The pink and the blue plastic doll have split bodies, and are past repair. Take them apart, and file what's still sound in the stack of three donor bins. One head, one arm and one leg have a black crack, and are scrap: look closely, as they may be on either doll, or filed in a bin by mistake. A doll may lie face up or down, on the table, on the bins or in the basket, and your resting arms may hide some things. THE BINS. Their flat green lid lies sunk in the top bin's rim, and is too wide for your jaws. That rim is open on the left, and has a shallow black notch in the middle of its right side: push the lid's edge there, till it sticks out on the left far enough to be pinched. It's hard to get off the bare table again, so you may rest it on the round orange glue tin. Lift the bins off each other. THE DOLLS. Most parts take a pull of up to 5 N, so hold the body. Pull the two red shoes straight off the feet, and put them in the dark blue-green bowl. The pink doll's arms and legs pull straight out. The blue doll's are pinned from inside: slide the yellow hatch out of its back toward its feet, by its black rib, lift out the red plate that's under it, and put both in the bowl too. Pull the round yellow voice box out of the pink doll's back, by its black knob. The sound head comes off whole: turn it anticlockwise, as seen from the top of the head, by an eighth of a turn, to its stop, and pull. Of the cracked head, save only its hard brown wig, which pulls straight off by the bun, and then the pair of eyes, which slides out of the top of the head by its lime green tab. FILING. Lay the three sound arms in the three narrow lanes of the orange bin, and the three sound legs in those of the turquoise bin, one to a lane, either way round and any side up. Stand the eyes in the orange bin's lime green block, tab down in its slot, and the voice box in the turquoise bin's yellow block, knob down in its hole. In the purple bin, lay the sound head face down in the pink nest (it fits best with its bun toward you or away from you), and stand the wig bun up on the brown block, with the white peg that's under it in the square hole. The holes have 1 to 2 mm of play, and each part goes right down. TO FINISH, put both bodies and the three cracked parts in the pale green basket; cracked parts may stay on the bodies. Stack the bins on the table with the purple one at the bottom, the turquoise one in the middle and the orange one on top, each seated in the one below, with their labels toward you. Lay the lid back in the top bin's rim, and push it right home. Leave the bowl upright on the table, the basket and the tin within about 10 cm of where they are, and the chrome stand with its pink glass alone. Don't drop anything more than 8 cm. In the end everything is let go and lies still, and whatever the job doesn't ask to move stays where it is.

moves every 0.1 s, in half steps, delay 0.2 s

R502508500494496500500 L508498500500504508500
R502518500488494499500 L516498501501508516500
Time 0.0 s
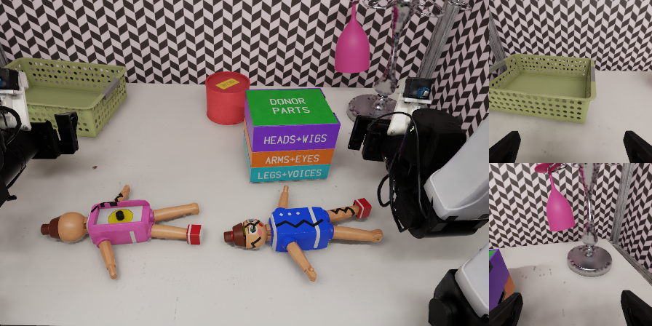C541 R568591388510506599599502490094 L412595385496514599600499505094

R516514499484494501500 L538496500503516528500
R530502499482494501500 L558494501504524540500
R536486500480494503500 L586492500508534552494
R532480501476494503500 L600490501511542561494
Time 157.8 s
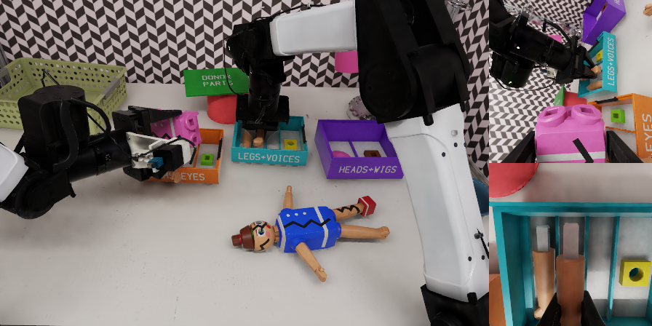C541 R511617402500596527600501497018 L476591370573516567511593465061

R502530494494502498490
R502530494494502498490
R502530494494502498490
R502530494494502498490
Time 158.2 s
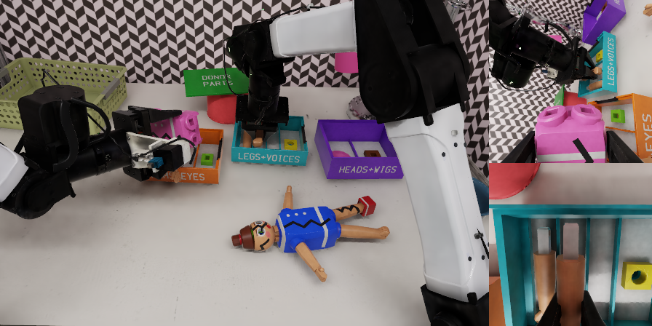C541 R511617402500596528600501497018 L476591370573516567511593465061

R502528494494502498490
R502522494494502498514
R502514494496502500507
R500504496498500500505
R498502496
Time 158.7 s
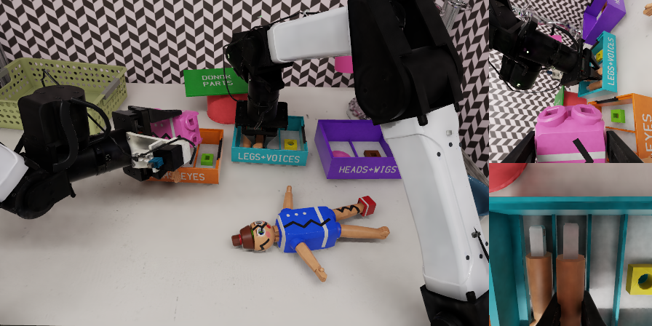C541 R511621402501597526600500496027 L476591370573516567511593465061

R502502496
R502502496
R500502496
R502502496
R502502496
R502502496
R502502496
R502502496
R502502496
R502502496
R502502496
R502498494 L496506492494502500490
R504494492 L493510486488502499490
R504482490 L483500471478504495490
R507472488496500498500 L474494461468504489490
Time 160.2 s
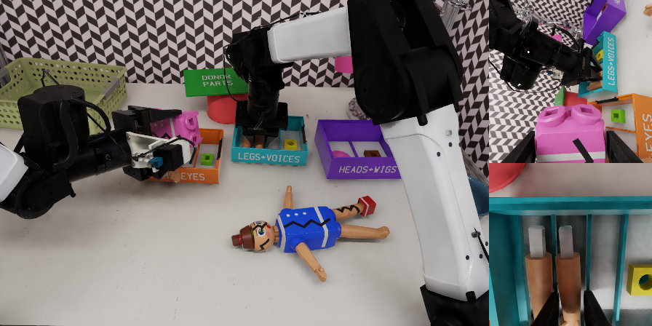C541 R511621402501597526600500496025 L476590370573516567511593465061

R502454492498498500500 L466472454457504474490
R500438496 L462458454448504462490
R508424498500496508500 L468466462436504453490
R516414503501494514500 L477480471426506447490
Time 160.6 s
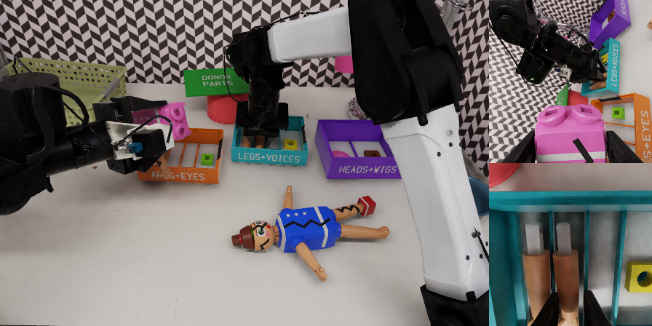C541 R512620400502597522600498496025 L470581366573514566522588458061

R530398491499494530500 L491496482416508444490
R539376482500494544500 L498498490415508442490
R530356463499492562506 L504486496419506438490
R512348453499490574506 L506476500425506437490
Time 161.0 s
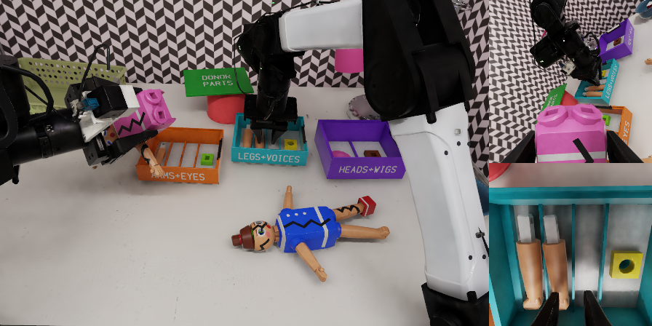C541 R517613399493598517600508495025 L465577363576515563543561434061

R483356441496488584511 L508476506425506437490
R465368434496486588508 L510478510427506437490
R449378430494486590511 L511480517427506437490
R443378433498486594507 L513480517429504437490
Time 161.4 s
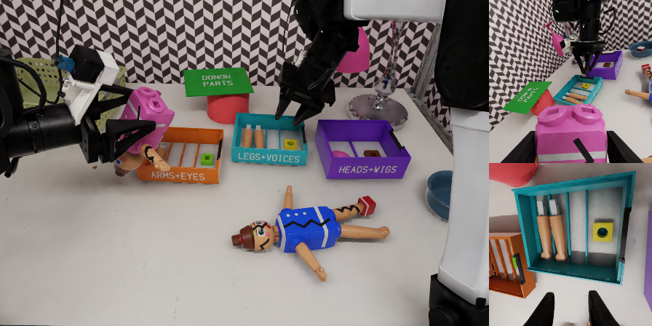C541 R522596391461591513591541492037 L464575363580513559556521420061

R437374441502488596511 L513480519431504437490
R436370445504490598508 L515478521433504437490
R436374447504492594511 L515480525433504437490
R440380445504492592508 L515480527433504439490
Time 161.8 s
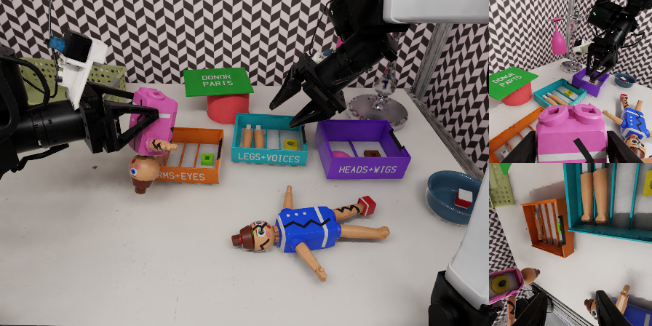C541 R516587379427568506567573488050 L466575365582509556556477421061

R446390452506490580511 L517482527433504439490
R454396458509490572508 L519482527433504437490
R459402468513490561511 L521486529431502437490
R463408470514490553508 L523490531429502437490
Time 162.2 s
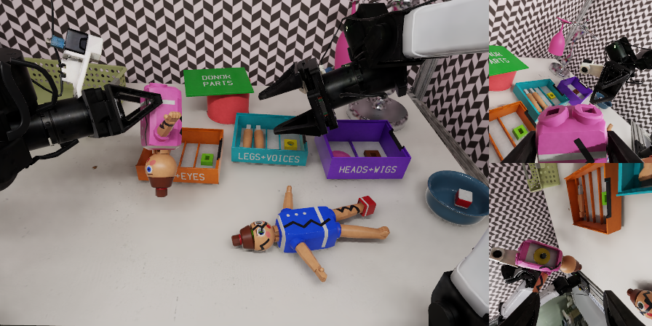C541 R510580370408539504537591480064 L467575369583503555545439435061

R465410474518490545511 L527492533429502437490
R469414475520490541507 L526494537429500437490
R473420475520490537509 L528498541429500437490
R477424475520490535506 L528500545427498437490
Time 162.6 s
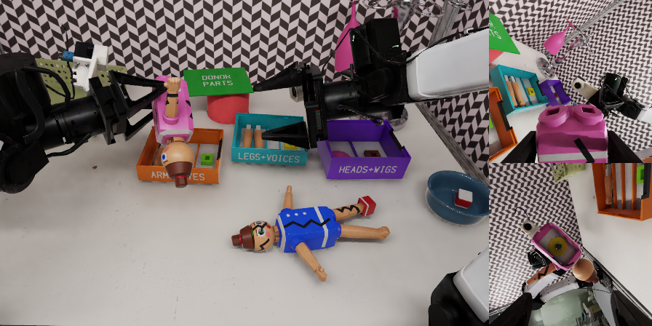C541 R506577366402520503519595476078 L471576372584498555524411460061

R479430475521490531500 L534502548431498441490
R481440475521492529500 L538504550434498445490
R483456479517492523500 L544504548446498454490
R485470483513492519500 L546504548454498462490
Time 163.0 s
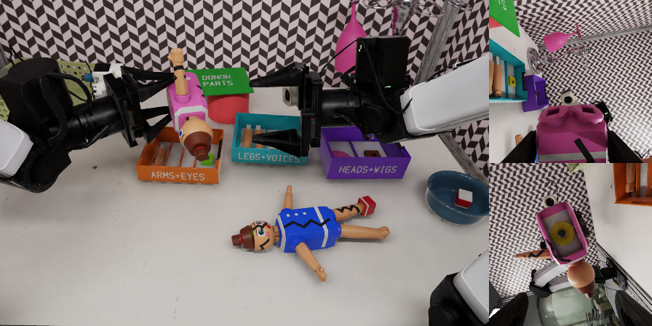C541 R504575362400508502507597476083 L476577378582494557499400491061

R489472487513494513500 L538504540467498472490
R490474490516494511500 L531502531479498481490
R492470492518494509500 L517504523484498489490
R492472494516496507500 L509508516488498493490
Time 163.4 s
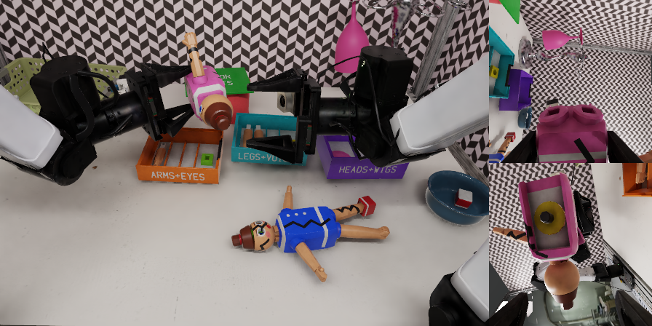C541 R503575361400503501502597475083 L482576383581492558485401507061

R492474494516496505500 L507508512490500496490
R492474494514496505500 L508510510490500496490
R494474494514496505500 L508512510492500496490
R494474494514496505500 L508512510492500496490
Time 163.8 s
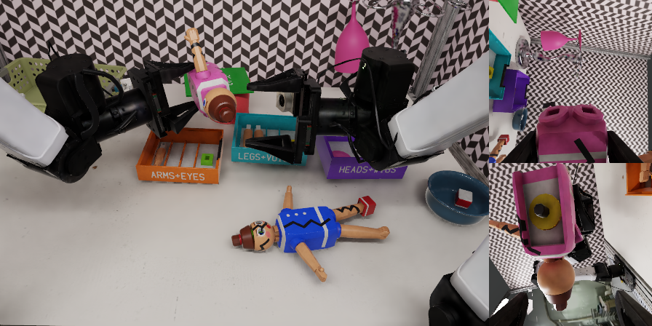C541 R502575361400502501502597475083 L483576383581491558483402508061

R494476496514496505500 L506510508492500498490
R496480498510498502500 L504506504
R498482500508498502500
R500486502506500502500
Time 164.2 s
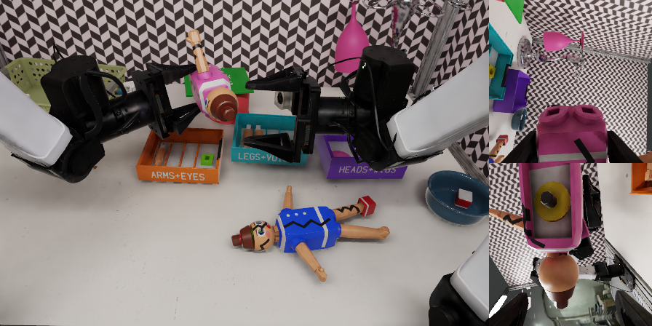C541 R502574360400501499501598479083 L483577385581492559482402511061

R500486502
R500488502 L500504500
R500490502 L500504500
R500492502 L500504500
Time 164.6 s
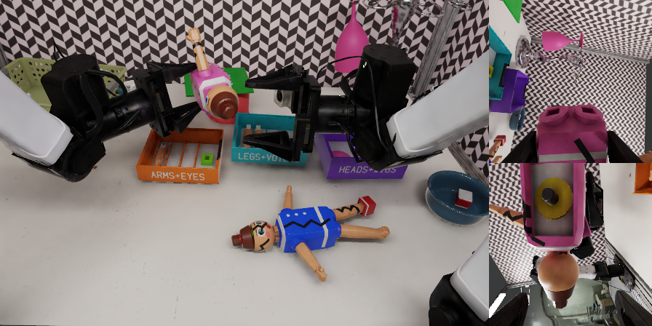C541 R502573360400500499500598481083 L483576385581491559481402511061

L500504500
hold
hold
hold
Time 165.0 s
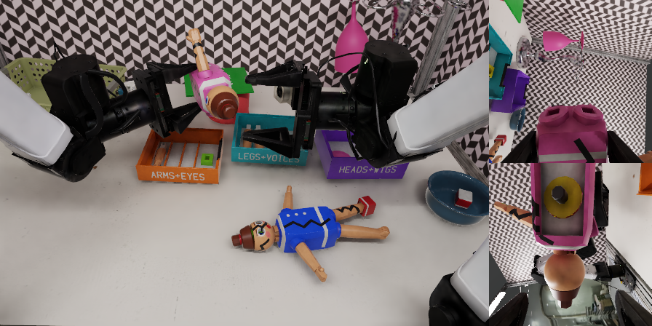C541 R502572360400500499500598482083 L483577385581492559482402512061

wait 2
R494498508496492502500
R485492515494484504500
R469494513494484504500
R460506504492488502500
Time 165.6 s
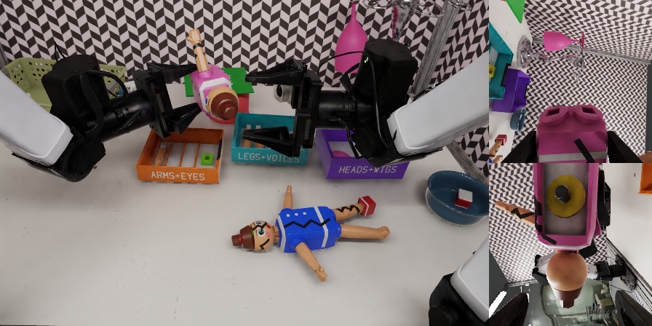C541 R501570361400498496499598482083 L483577385581492559482402512061

R456510490494492500500
R458510494496496500500
R466514502
R474518509494502498500
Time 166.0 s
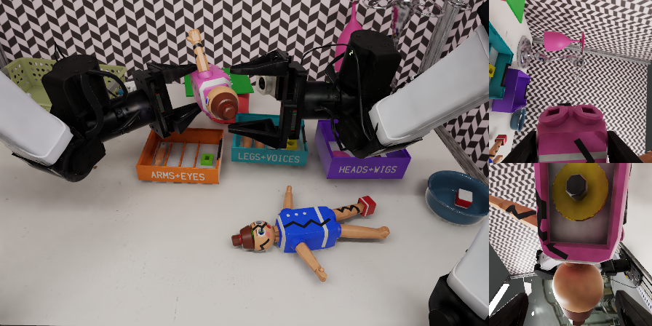C541 R494568359401497488499598482083 L483577385581492559482402512061

R483522513492504498500
R491522516492506498500
R495524516492506498500
R495522514494506498500
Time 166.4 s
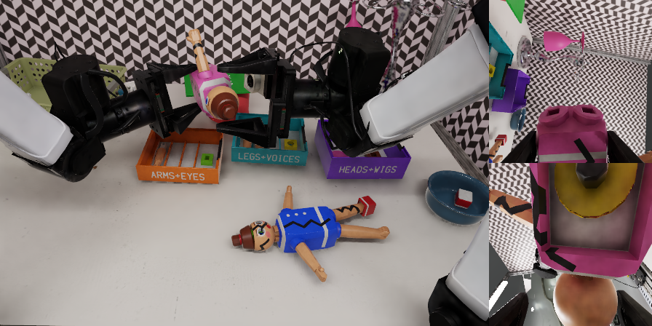C541 R492567358401496487499598482083 L483577385581492559482402512061

R495524514492504498500
R495522514494504498500
R496518510494504498500
R498508506
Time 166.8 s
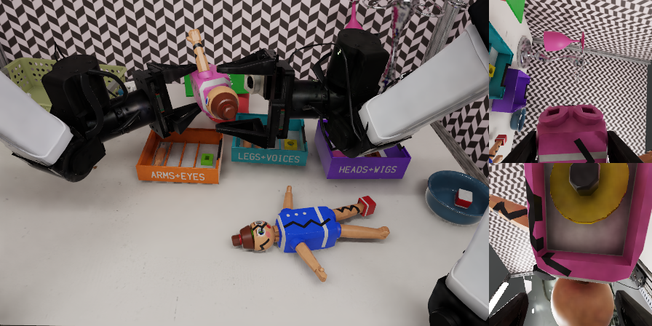C541 R491569359401497488499598480083 L483577385581492559482402512061

hold
hold
hold
hold
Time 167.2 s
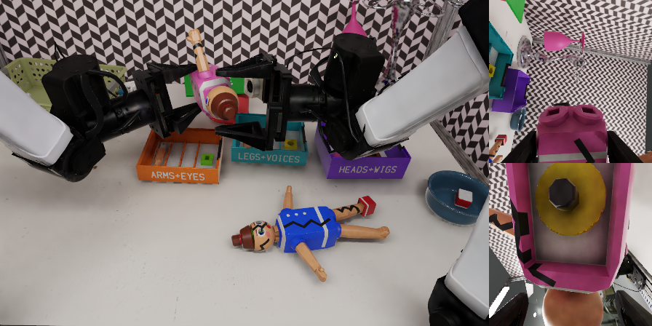C541 R491570360401497490499598479083 L483577385581492559482402512061

R498504498
R498506498
R498506498
R498506500
R500506500500500498460
R500506500500500500460
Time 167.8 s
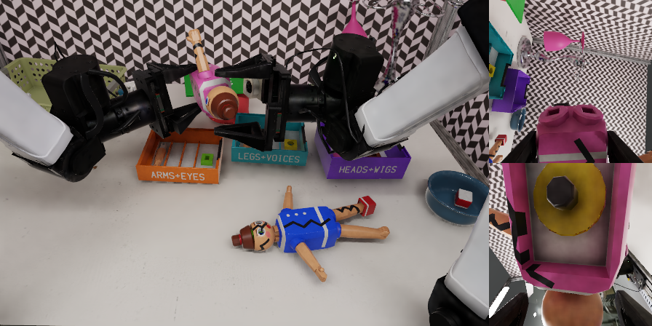C541 R491570360401497490499598479083 L483577385581492559482402512061

R500504500500500500460
R500502500502500500460
R500502500500500500460
R500502500500500500460
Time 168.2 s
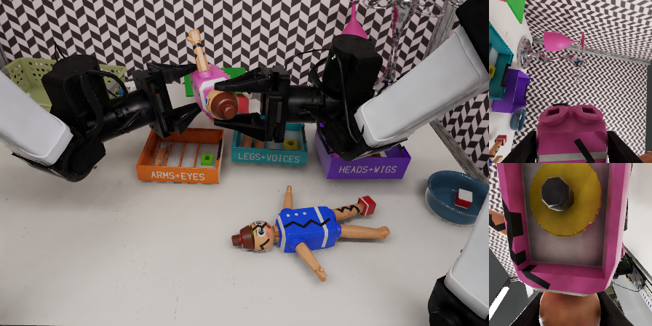C541 R491571360401497489499598479048 L483577385580492559482402512061

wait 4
R500502498502498490490
R500502498505496482490
R508522490506492456490
R515540479507490434490 L502494496
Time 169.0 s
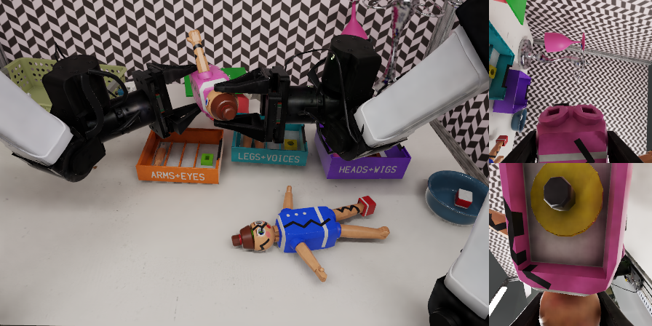C541 R490572361401500489502598480048 L483578385580493560483402512060

R519536477513488429490 L506494494
R521528477518486423490 L508494490
R521526477520486419490 L508494490502506498490
R523522477524486417490 L511496488502506498490
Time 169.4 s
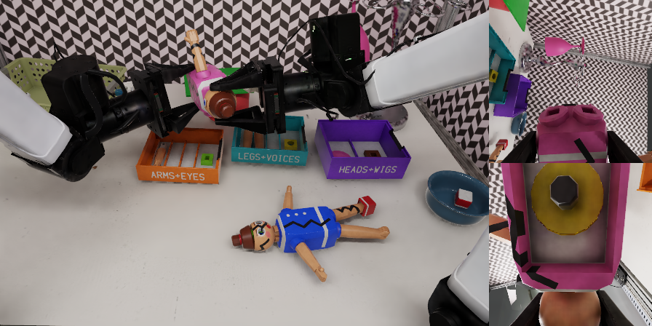C541 R490572362403517486519597485048 L482578386578493562482402512060

R525524479526486419490 L510498490504506500490
R527526481523486425490 L510504490502506504490
R525526483521486439490 L512508491502506506490
R521520489516488453490 L510510492500506506490
